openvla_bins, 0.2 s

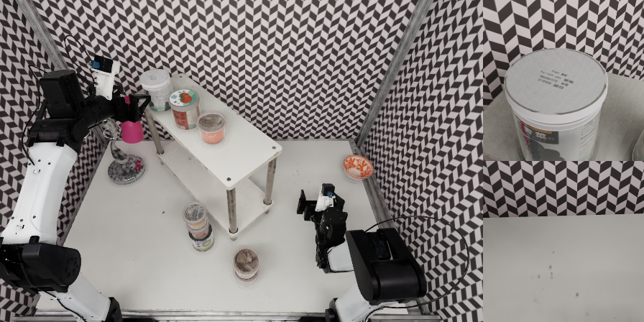R 252 110 890, 3 -64 77, 100 2 -2, 90. L -292 -179 716, 42 -50 76, 90 33 -28, 89. Camera 883, -1 -64 -77

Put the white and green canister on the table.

128 128 128 128 128 128 255 130 123 135 131 127 127 255
